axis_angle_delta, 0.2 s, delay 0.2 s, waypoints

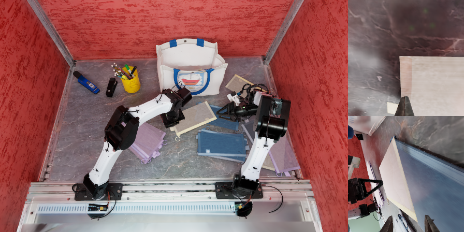R 358 -258 38, 11 85 -52, -7 -51 -85, 36. L 319 -21 16, 1 -1 -100, 38 -93 1, 0. Camera -142 -30 982, 47 0 -88, -1 -100 -1

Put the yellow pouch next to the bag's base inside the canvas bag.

right position: 0.1 0.6 -0.9; rotation: 0.97 -0.01 -0.24 0.3; gripper: 3.7
left position: -0.4 0.2 -1.0; rotation: 0.29 0.96 0.06 0.7
